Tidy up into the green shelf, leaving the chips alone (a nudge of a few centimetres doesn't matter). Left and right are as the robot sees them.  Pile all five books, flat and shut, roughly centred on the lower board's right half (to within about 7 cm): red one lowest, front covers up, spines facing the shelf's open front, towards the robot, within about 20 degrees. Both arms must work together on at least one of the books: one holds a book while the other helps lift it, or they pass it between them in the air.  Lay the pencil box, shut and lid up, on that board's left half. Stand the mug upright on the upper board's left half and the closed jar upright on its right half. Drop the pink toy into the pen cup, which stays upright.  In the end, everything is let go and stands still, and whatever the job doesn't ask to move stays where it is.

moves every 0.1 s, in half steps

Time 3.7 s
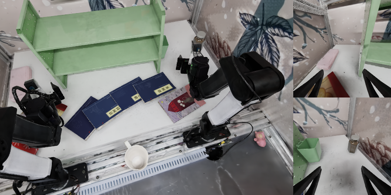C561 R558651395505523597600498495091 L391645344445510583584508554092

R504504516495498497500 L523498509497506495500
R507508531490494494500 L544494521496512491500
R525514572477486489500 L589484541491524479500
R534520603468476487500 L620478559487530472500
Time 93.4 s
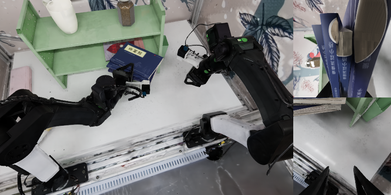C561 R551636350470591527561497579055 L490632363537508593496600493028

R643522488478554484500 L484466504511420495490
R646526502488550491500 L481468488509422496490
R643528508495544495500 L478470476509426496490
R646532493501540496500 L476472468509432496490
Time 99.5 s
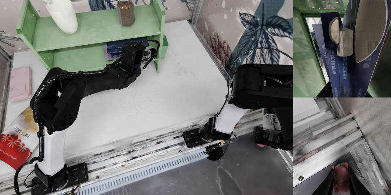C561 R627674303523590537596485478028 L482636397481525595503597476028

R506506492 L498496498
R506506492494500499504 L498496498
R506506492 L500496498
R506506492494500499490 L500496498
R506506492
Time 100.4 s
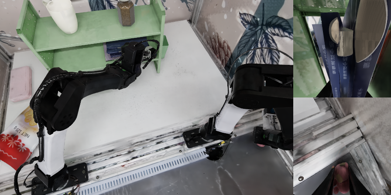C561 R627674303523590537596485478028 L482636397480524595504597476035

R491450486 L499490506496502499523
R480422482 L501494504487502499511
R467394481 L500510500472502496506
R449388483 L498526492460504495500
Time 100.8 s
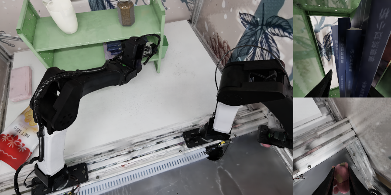C561 R626663300527590534595481477028 L482632398480527594507596474052

R445402521498492509500 L502538473454504494500
R449418557499488515500 L503548452450506497500
R462436611500486516500 L504542436450504495500
R470448640502492516500 L505538423450504495500
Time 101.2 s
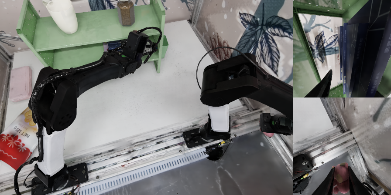C561 R620651311521591535598483488028 L482634395481543588511590458052

R460452657503498512500 L509534404450506497500
R453450654506508509500 L514530390452506497500
R433444647514514507500 L518524371467506501500
R423436641520518506500 L518522361481506506500
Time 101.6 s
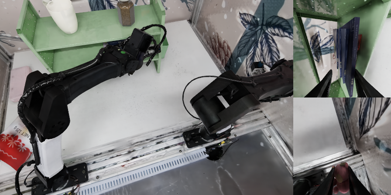C561 R608646338510592539599489501028 L487630383485552584516585450052

R413434622527518508500 L508532373486504511500
R407434607530516514500 L497544398488500517500
R410436609535510517500 L484558440486498518500
R410436619539502518500 L475572463482498520500
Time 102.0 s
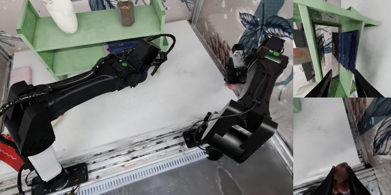C561 R589640355500588548600497505028 L491625371488549586517587453052

R413436641546492520500 L473572473480500519500
R419434658552486521500 L478566474479500517500
R422432682560474521500 L480564474479502517500
R420428699567464524500 L478566474479502517500
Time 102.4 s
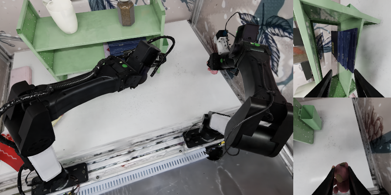C561 R574639375484579559598508517028 L490627370486549586516587453052

R398424700576448526500 L480560476479502517500
R374414695584436526500 L485544481485502514500
R352410669588428527500 L493526489490502509500
R342412643588426527500 L496518493493502506500
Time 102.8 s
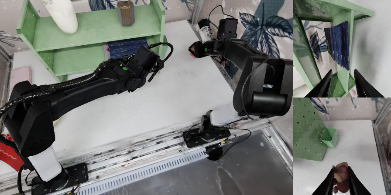C561 R555640400454560566587515547028 L487632368483553583511584448052

R353416613582436526500 L499512496495502503500
R367420594575446524500 L502510498
R388426587566464522500 L502506500
R403430588558478520500 L502504502
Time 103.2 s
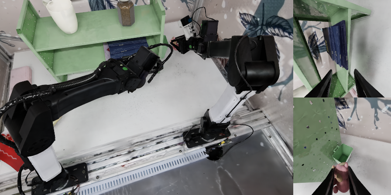C561 R535641412432539563571511570028 L487633367483555582510584446052

R422442581549490518500 L502504502
R439454573543496517500 L502504502
R464472557536500512500
R480486548528504508500
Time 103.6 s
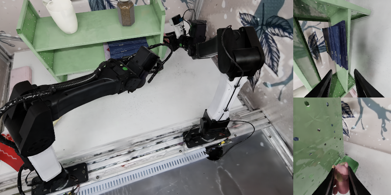C561 R525642420427527563567507574027 L487633367483555582510584446052

R488496536524504505500
R492498528519504504500
R497490523517504502500
R500482518515504503500
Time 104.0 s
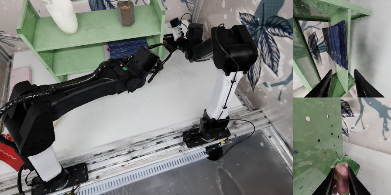C561 R524646422427525564567506574027 L487633367483555582510584446052

R500474516515504503500
R499472515515504501500
R499476515513504501500
R501476512513502501500
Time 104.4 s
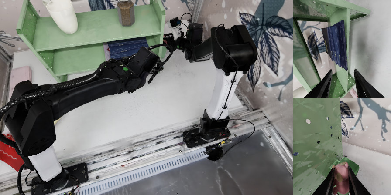C561 R524645423428523565568505574027 L487634367483555582510583446052

R501478512513502501500
R500484510508502500500
R502488508
R499492506
